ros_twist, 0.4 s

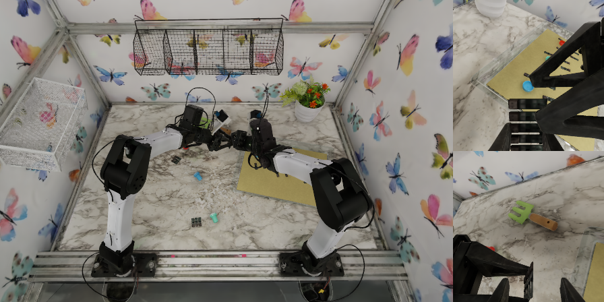R 428 -78 145, 73 44 -52, 19 -87 -46, 48. L 428 -39 117, 14 -87 -47, -92 -29 27, 31. Camera -142 -29 878, 57 0 -82, 0 -100 0

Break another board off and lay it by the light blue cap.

right_twist: {linear: {x: 0.003, y: -0.002, z: -0.001}, angular: {x: 0.32, y: 0.20, z: -0.23}}
right_gripper: {position: 0.014}
left_twist: {linear: {x: 0.000, y: 0.000, z: 0.000}, angular: {x: 0.00, y: 0.00, z: 0.00}}
left_gripper: {position: 0.020}
